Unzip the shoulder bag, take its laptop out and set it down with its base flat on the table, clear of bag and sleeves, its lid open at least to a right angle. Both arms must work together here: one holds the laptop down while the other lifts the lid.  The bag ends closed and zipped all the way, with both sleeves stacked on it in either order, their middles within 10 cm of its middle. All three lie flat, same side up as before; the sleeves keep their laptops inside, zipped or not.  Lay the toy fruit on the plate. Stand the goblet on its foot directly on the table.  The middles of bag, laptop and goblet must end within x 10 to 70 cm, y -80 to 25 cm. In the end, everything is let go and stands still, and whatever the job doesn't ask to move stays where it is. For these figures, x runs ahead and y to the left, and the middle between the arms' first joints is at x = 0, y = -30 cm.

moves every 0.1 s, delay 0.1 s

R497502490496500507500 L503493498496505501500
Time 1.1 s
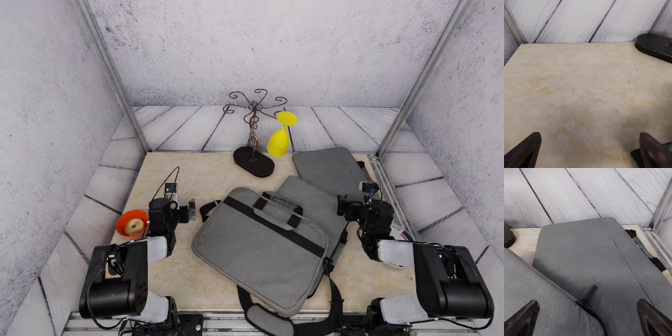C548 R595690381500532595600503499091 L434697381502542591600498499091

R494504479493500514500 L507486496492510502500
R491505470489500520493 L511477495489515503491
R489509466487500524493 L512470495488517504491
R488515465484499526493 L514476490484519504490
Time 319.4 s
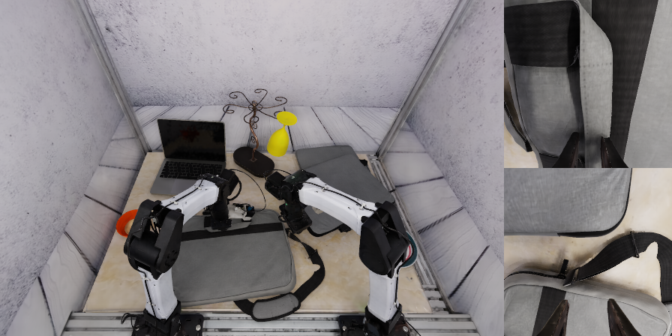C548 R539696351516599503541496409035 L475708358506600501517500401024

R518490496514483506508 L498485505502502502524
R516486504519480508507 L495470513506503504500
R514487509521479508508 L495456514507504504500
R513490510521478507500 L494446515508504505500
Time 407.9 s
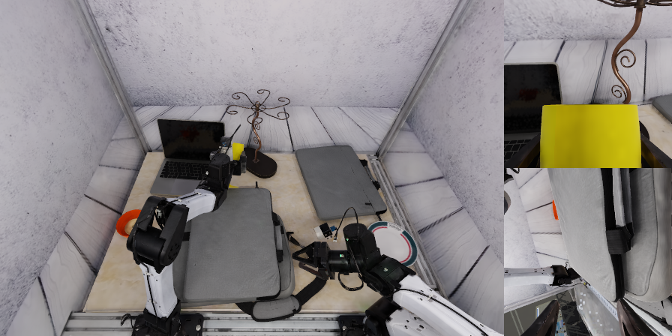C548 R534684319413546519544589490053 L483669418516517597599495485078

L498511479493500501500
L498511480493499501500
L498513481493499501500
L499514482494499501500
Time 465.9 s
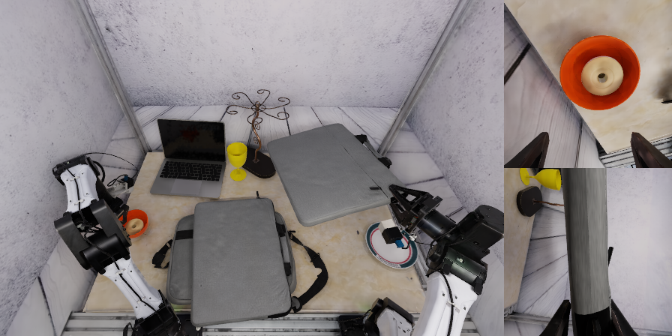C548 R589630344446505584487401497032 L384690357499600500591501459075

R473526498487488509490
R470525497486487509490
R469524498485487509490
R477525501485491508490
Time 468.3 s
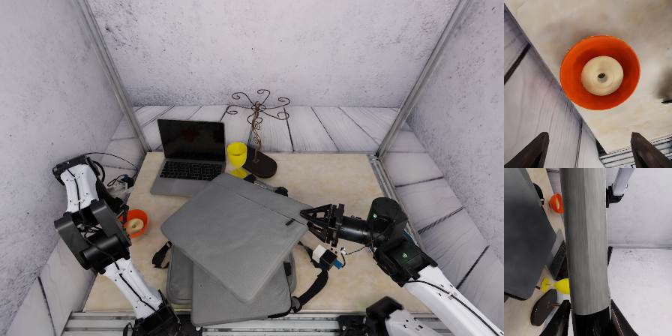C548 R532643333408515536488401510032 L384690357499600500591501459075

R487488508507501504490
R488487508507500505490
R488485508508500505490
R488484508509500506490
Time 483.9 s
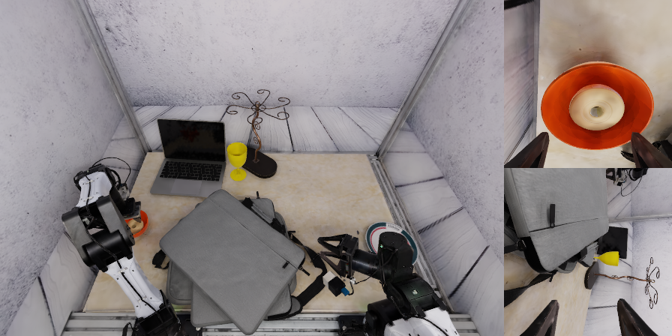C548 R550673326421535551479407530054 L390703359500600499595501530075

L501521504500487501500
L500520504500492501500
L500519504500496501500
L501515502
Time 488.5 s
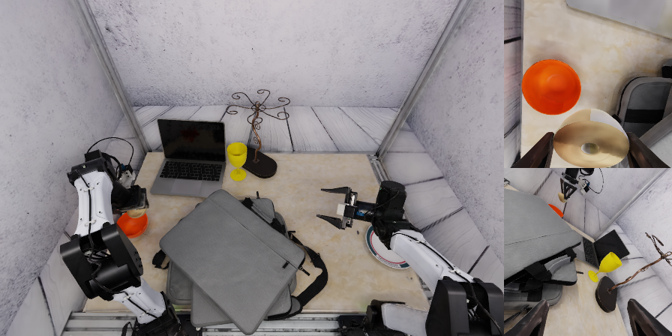C548 R553659356406512532518435574073 L407677360507596526598489516064

R482498493479492507500 L539460496515515493490
R484498493482493505500 L535466496513512493490
R484497494482494505507 L540470495511510488490
R484497494481494506507 L544473493508508483490
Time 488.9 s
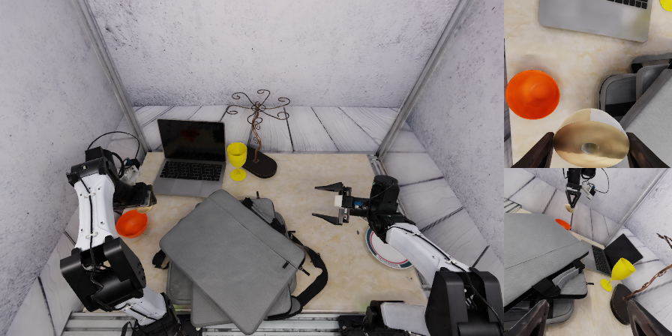C548 R548657356403510523515450585076 L417669359517592535598480503064

R485499493482494505500 L542476494507507483490
R484498494481494505500 L546477493507506481490
R484497494481494506500 L549476492507505480490
R485496495483494505500 L546476492507504481490
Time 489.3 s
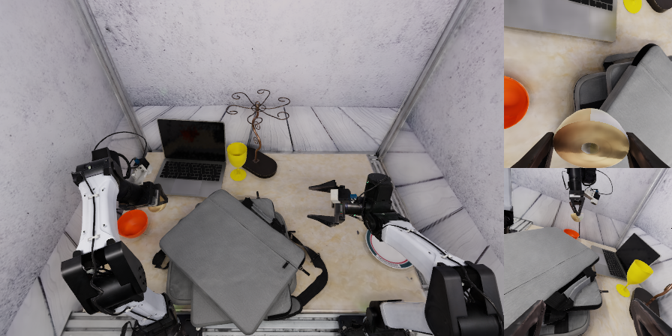C548 R543657354402508515512468594080 L429668358535587534593464497064

R485496495483494506506 L547474493507503480490
R484496494482493506506 L548474494507503478490
R485497494484494505500 L544475495507503480490
R485498493483494505500 L545474497508503479490
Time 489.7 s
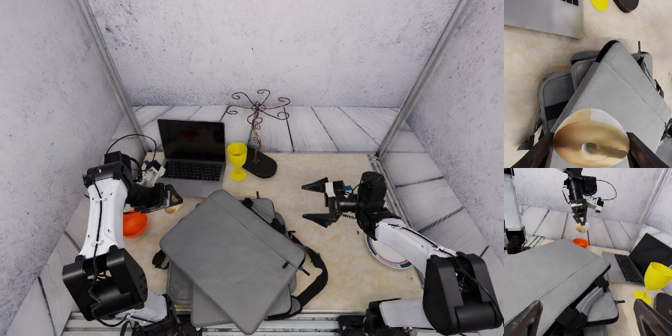C548 R538656354400505509508481598085 L441667357549581533586449495064

R486499493482494505500 L546472497509503478490
R487501493483495504500 L542472497509503480490
R492503494488497503500 L543470498510503479490
R497502495493499501500 L545470499510502478490
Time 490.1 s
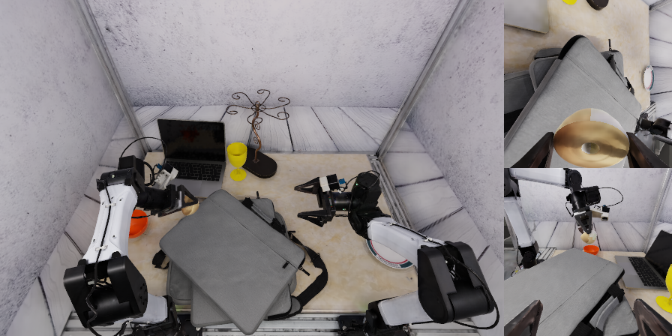C548 R534655353400500501501498600085 L455665355566569531574433492064

R499504496496500501500 L541471499510502479490
R499506497497500500500 L542469499510502478490
R499506498 L543467501510503477490
R499508498 L536469501510503480490
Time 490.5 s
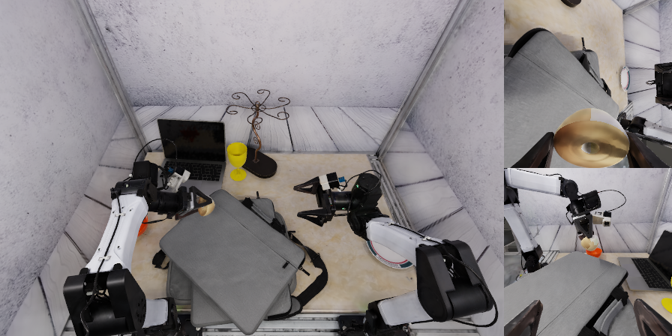C548 R534654353400499501501499600085 L467665354576557530562422492064

R499507498 L537468501509503480490
R499506499 L539467502509504480490
R500502500 L544468500506506479490
L548466499503508479490
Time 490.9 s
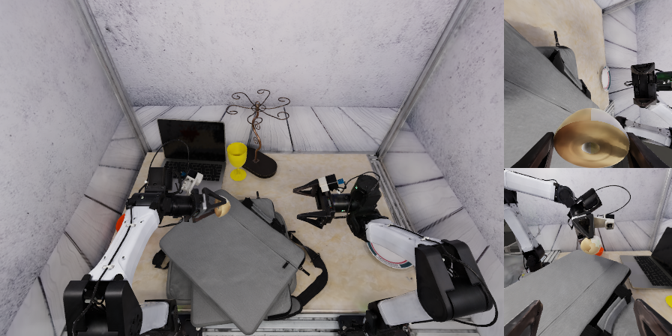C548 R533655352400500500500501600085 L482664352587542526546411492064

L538466501503507482490
L538467502502507482490
L539471502500508481490
L542475500499509481490
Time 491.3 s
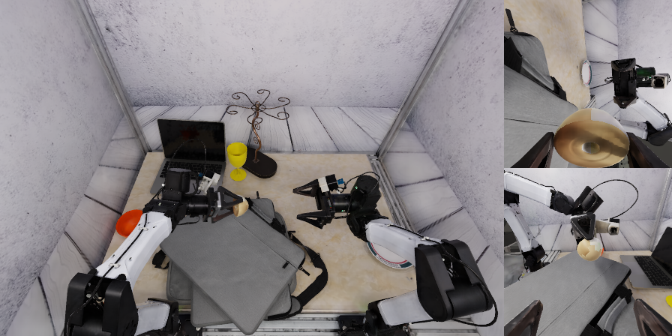C548 R533655352400500500500501600085 L493662352593532519533406495064

L541474499499509482490
L527470501503506485490
L523468501505506486490
L521469500505505487490
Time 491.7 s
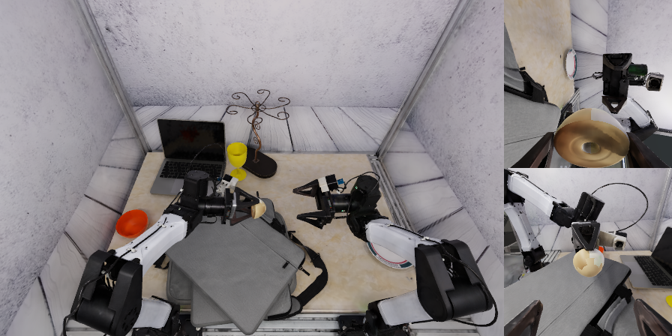C548 R533655352400500500500501600085 L505662351597521510521402504064

L522472499505506487490
L516475498506505490490
L512475499506504491490
L509474499507503491490
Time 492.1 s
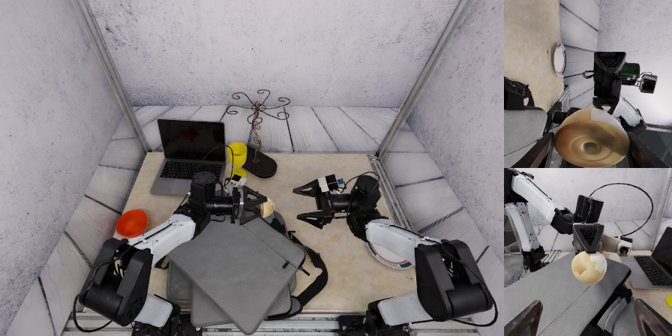C548 R533655352400500500500501600085 L511661351599514505513401507064

L510476498507503492490
L510479498506503492490
L509479498506503493490
L508479499507503493490
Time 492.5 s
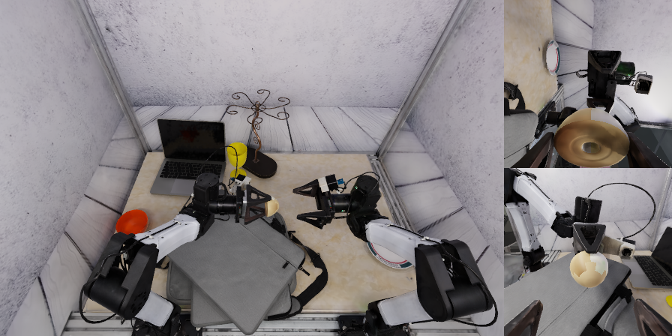C548 R533655352400500500500501600085 L515660350600509503509401509064

L508479499507503493490
L506479499507502494490
L503479499508501494490
L500478499509501495490
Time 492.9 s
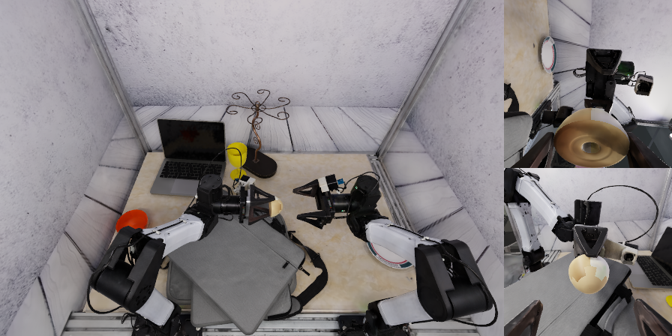C548 R533655352400500500500501600085 L518660350600506501506401511064

L499480500509500496490
L499482500508500496490
L499483500508500497490
L499484500507500497490
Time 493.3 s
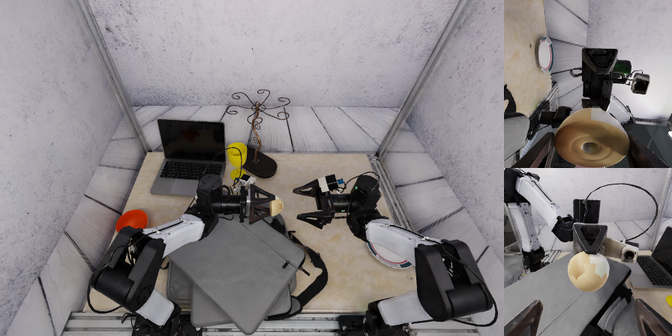C548 R533656352400500500500502600085 L518658350600505501505401509064

L499486500506500498490
L499487500505500498490
L499488499505500498490
L500489499504500498490
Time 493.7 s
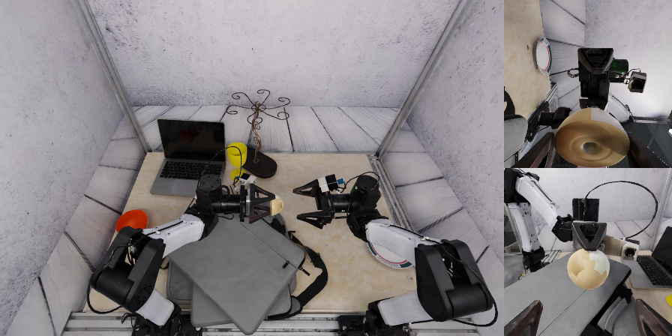C548 R533656352400500500500502600085 L518657350600504501503400507064

L500492499503501499490
L500496500
hold
L500503500
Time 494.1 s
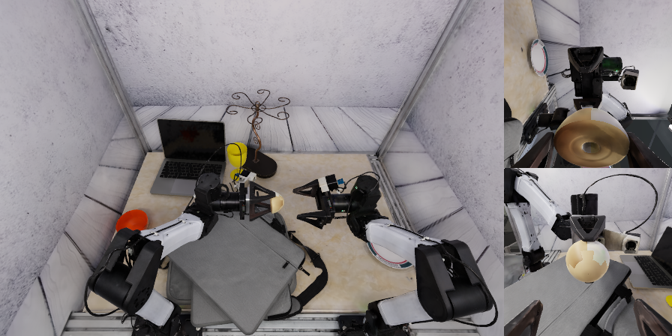C548 R533655352400500500500502600085 L518654350600502500502400503064

L500503500
L500503500
L500503500
L500503500
L500503500
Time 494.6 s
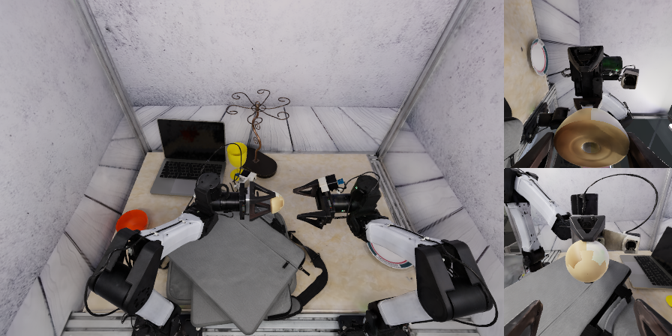C548 R533655352400500500500502600085 L518654350600502500502400503064

L500502500
hold
hold
R490500500
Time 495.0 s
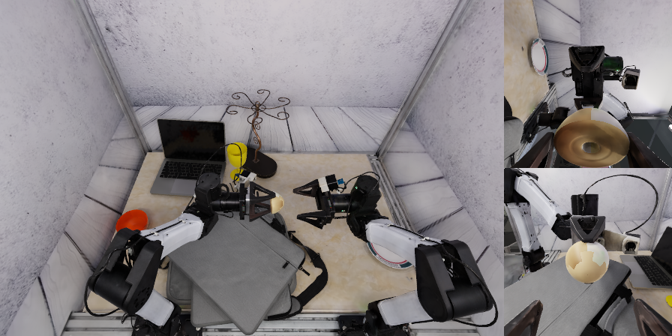C548 R533655352400500500500502600085 L518654350600502500502400504064

R481500500
R473500500
R469499501
R471499505
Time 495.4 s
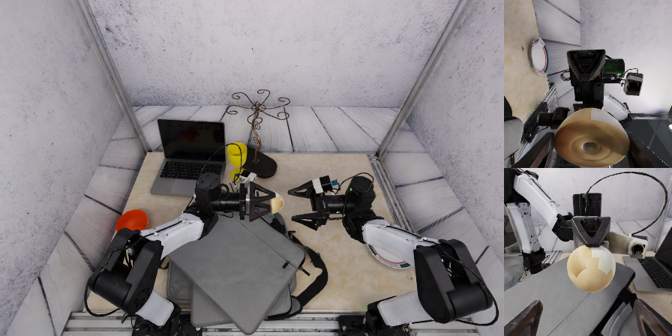C548 R528656350400500499499502600085 L518654350600502500502400504064

R474498508
R479497508
R486497508
R487497507
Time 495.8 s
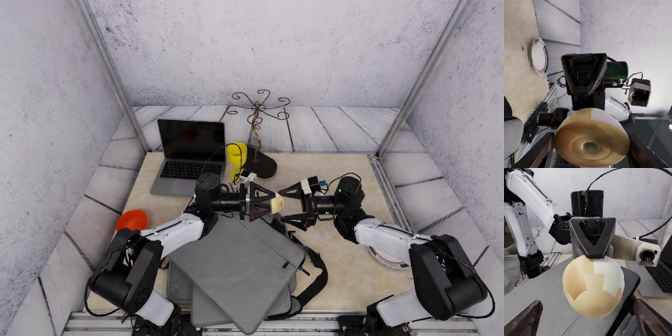C548 R521656350400500500500503600085 L518654350600502500502400504064

R487497506
R486498505
R486498504
R486497505
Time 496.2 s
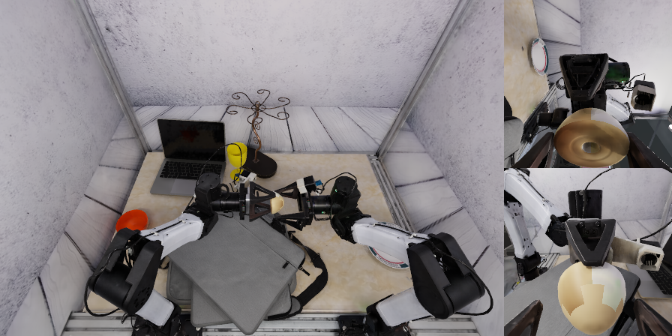C548 R518656351400501501501503600085 L518654350600502500502400504064

R486497504
R489496505
R492497504502500501467
R494497505502500501467
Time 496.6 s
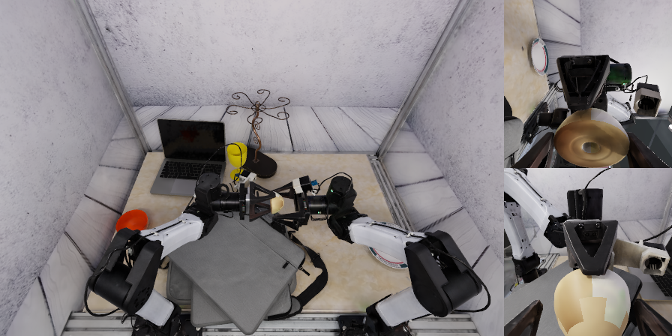C548 R516656351400501501501503600071 L518654350600502500502400504064

R495497504502500501482
R495497503502499501489
R495497502502499501489
R495497502502499500489
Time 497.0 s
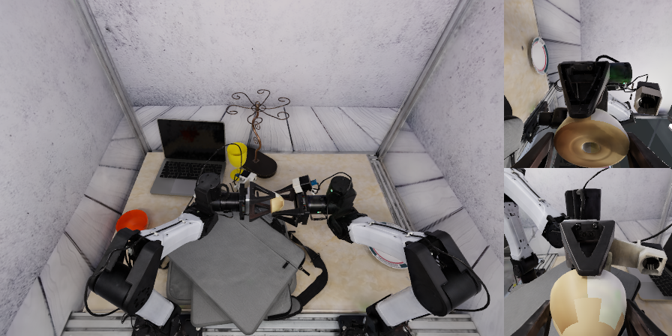C548 R516656351400501502502503600064 L518654350600502499502400504064

R496497501
R497497501
R498498500
R498498500 L502501499
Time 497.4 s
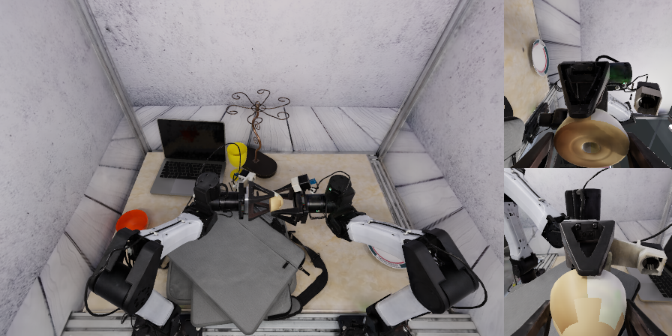C548 R515656352400501501501502600064 L517654350600502500502400503064

R498498499 L502501499
R499498499 L502501499
R499498499 L502501498
R499498499 L502501499
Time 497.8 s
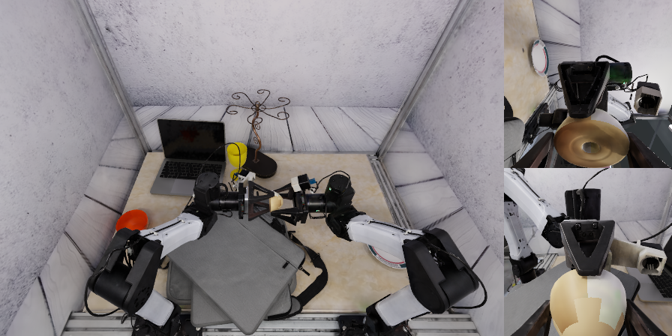C548 R515656352400501501501502600064 L517654350600502500502400503064

R499498499 L502501499
R499498499 L502501498
R499498499 L502501498
R499498499 L502501498
R499498499 L502501498
R499498499 L502501498499500500521
R499498499 L502502498499500500521
L501502499499500500515
R504502502 L497501503
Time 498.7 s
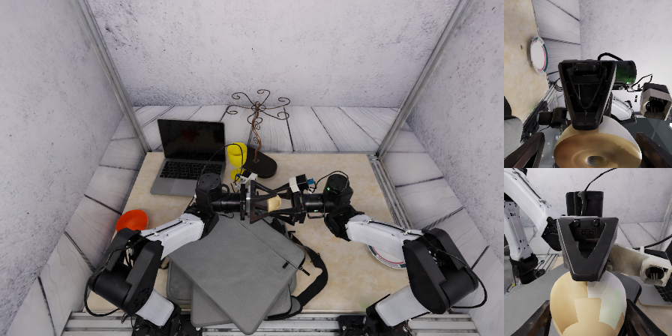C548 R513655351400500500500500600064 L518655348600502498502400503084

R505503502 L497500504
R505503502 L497500504
R503503500 L483499503
R503503500 L468498503
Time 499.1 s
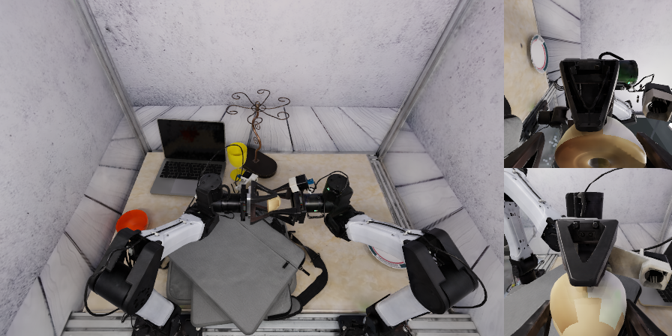C548 R513655351400500500500500600064 L518655349600502499502400504084

R502503499 L467496501
R502502499 L465493496
R501502499 L464493491501504500500
R501502498 L470495490501505500500
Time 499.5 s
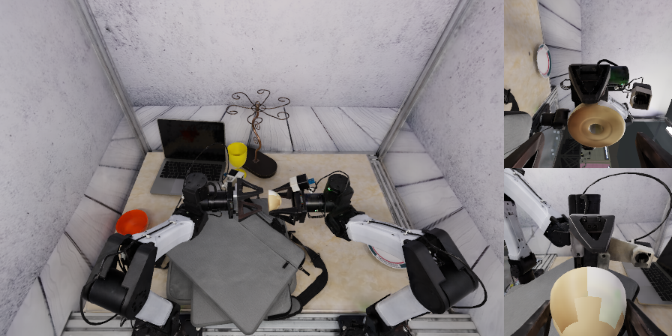C548 R514655352400500501501500600064 L507655352600502504502400504084

R510503498498501497490 L475496490503503502500
R520503498498503493490 L481497489505501504500
R528502497498504490490 L480499490507498506500
R530502494499504489490 L478499492509496508500
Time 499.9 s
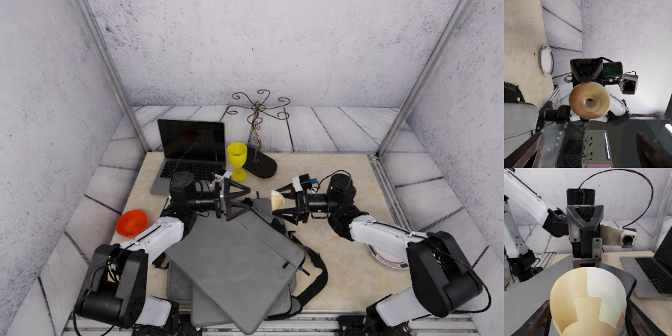C548 R518656353400504505505502600064 L499654352600504506504400502084

R529506493498503488490 L477501493511494510500
R528508494497503487490 L475501495512492511500
R528506494497502487490 L471501496515489512500
R529505493497502487490 L468502496516487514500
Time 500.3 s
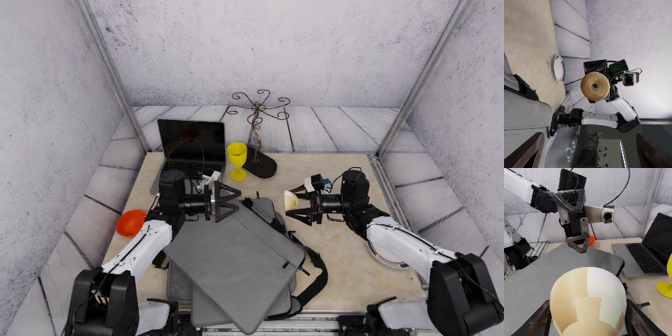C548 R529657353402516512513501599064 L490654350598512517514401492084

R531505491497502486490 L466501497517487515500
R532507490497503486490 L466500497517487515500
R536508489496504484490 L466500497517487515500
R539510488495505483490 L467500496517487515500
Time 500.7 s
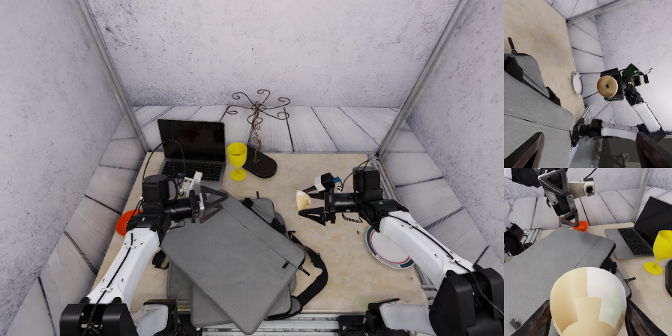C548 R538657353405527517518501598064 L480655351592520533528406481084

R542512488494506482490 L469500496517488515500
R544514487492506481490 L471501496515489514500
R536513486492504484490 L477504496512491512500
R535513486491504484490 L478506496510492511500
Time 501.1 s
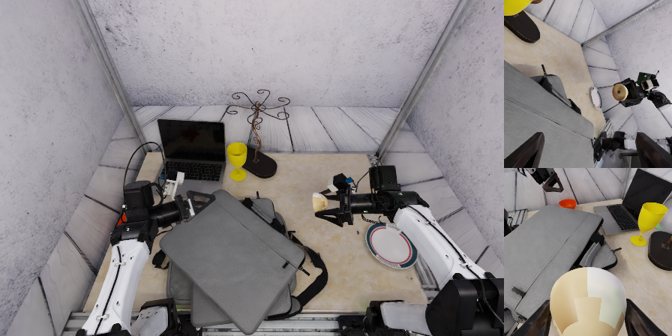C548 R552660353413543525528500596064 L470654351583525551543415471084

R537516486490505484490 L477506496510491511500
R535515488491505485490 L479503497510492510500
R537514489491505484490 L487502496507496507500
R537513489491505484490 L495501497504499504500
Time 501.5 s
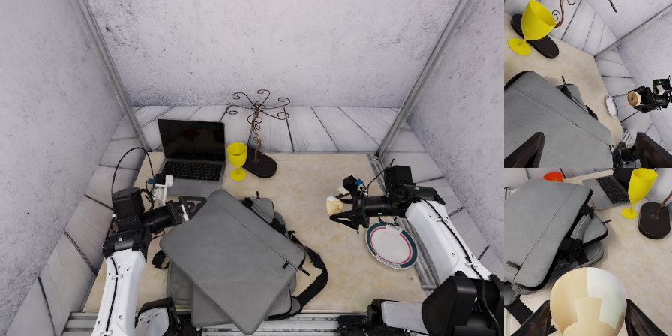C548 R564664352423557529536501593064 L463655351574527561554422469084

R535511490491505485490 L499502497
R536512489490505485490 L501502497
R538512489490506484490 L501501497
R534511489491505486490 L501500497
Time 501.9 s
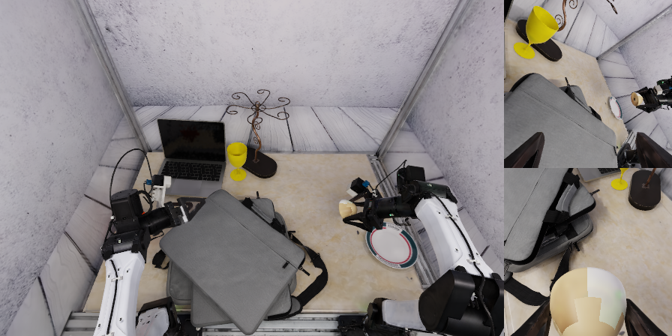C548 R577668352436570532544500590064 L462656351573527563556424468084

R535513489490507486490 L501500498
R536516489488508486490
R529513491489507489490
R529516492487510489490
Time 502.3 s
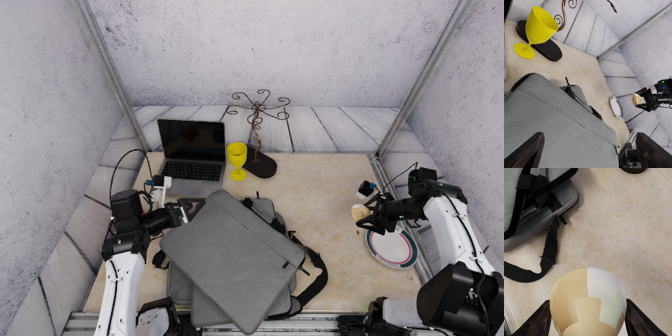C548 R590673350452581532554499584064 L462656350573528563557425467084

R530520492486512490490
R534524492484516489490
R537528493483519489490
R536531492482520489490
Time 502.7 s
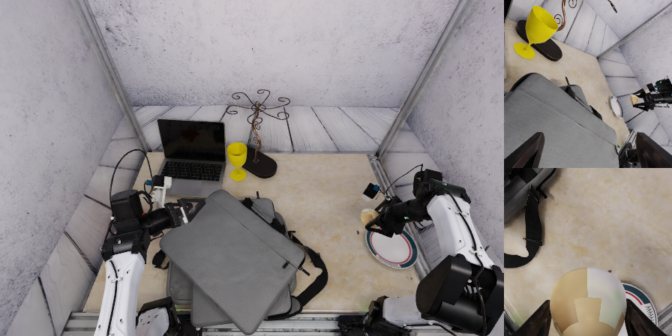C548 R599678350463588529563501577064 L462656350573528562557425467084

R536533491482521490490
R537533491482522489490
R537532492482522489490
R537532492482522489490
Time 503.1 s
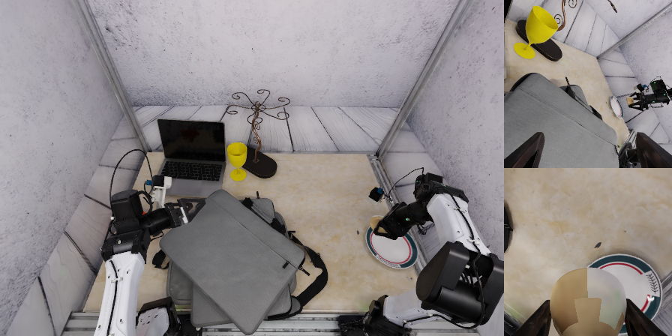C548 R610688349479595521578504563064 L462656350573528562557425467084

R537532492482522489490
R536532491482522488490
R534532491483522488490
R525533492487516491490
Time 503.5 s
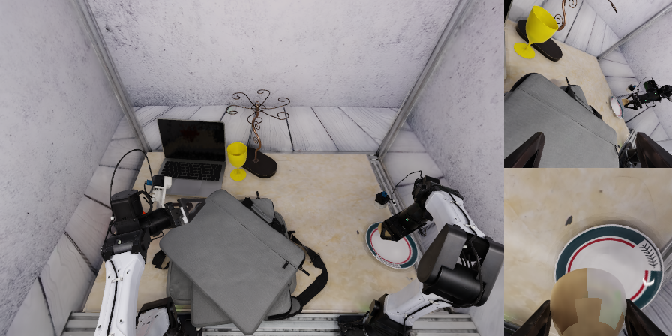C548 R622698348493599509590503544064 L462656350573528562557425467084

R516532492491510495490
R508526492494505497490
R503522494496503499490
R501519496497501500490
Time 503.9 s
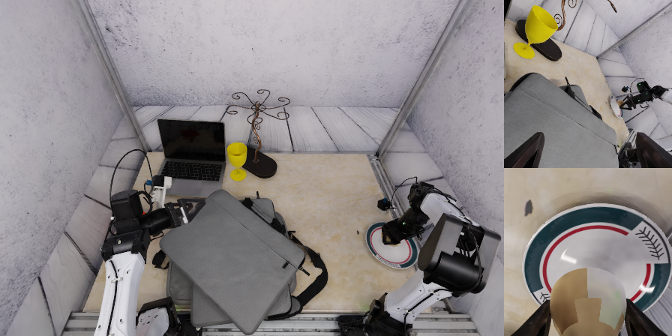C548 R627708347500600502594499535064 L462656350573528562557425467084

R500518495
R499517494497501501490
R498514494497501501490
R498511494497500501490
